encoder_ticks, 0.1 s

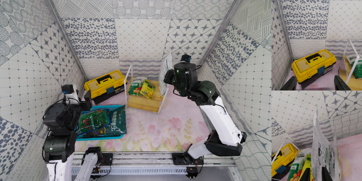R joints 43 87 124 -62 37 34, 337 -134 479, 93 5 -36, -7 -95 -30, 16. L joints 4 38 74 -40 4 1, 224 312 450, 100 0 -8, 0 -100 1, 60. Camera -114 62 878, 63 -2 -77, -1 -100 2
2538,3037,3455,1341,2474,2440,16,2090,2485,2894,1597,2092,2056,60

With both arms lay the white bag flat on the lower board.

2579,3022,3472,1424,2556,2406,0,2090,2485,2894,1597,2092,2056,60
